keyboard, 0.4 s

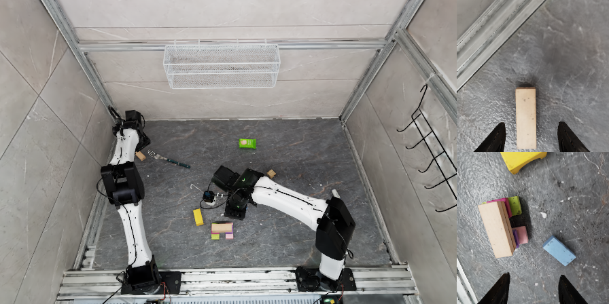R 18 847 304, -15 99 2, 18 1 98, 48. L -418 911 626, -29 92 27, 69 1 72, 48. Camera 964, 0 83 55, 100 0 0

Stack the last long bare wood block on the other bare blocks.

R> d78 f6 w63 e16
